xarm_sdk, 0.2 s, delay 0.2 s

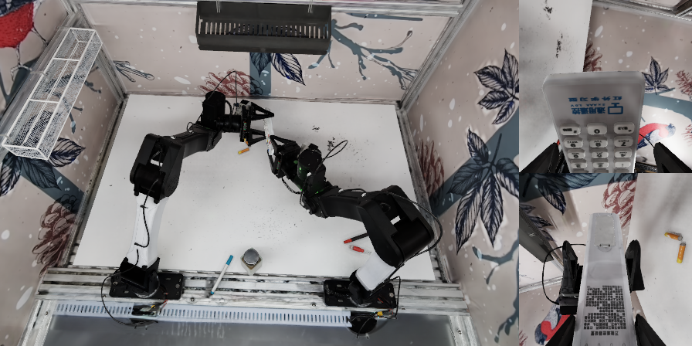R 393 -40 184, 81 57 -16, -25 8 -97, 49. L 482 -25 167, 8 -99 -12, 20 -10 97, 83. Camera -134 -8 945, 49 0 -87, 4 -100 2
right.set_servo_cartesian([393.2, -39.6, 183.8, -99.3, 12.0, -56.6])
right.set_gripper_position(456)
left.set_servo_cartesian([482.4, -24.6, 167.2, 96.8, 11.1, 5.7])
left.set_gripper_position(781)

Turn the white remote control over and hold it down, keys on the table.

right.set_servo_cartesian([393.1, -44.3, 184.3, -98.9, 11.7, -56.3])
right.set_gripper_position(238)
left.set_servo_cartesian([478.8, 1.0, 171.3, 96.8, 11.8, 5.7])
left.set_gripper_position(801)
